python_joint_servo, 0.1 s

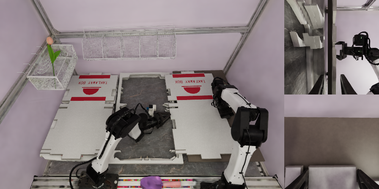R joints 0 121 95 -60 32 82, 419 -395 71, 5 -54 -84, -99 -10 1, 80. L joints -35 135 49 86 28 -89, 371 -48 56, 46 -89 -1, 1 -1 100, 30. Camera -93 46 876, 60 8 -79, 9 -100 -3
right.servo_j([0.005, 2.118, 1.660, -1.044, 0.559, 1.435])
right.gripper.move(0.080)
left.servo_j([-0.606, 2.363, 0.856, 1.498, 0.493, -1.557])
left.gripper.move(0.030)

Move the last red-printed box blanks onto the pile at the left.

right.servo_j([0.139, 2.083, 1.670, -1.144, 0.486, 1.574])
right.gripper.move(0.039)
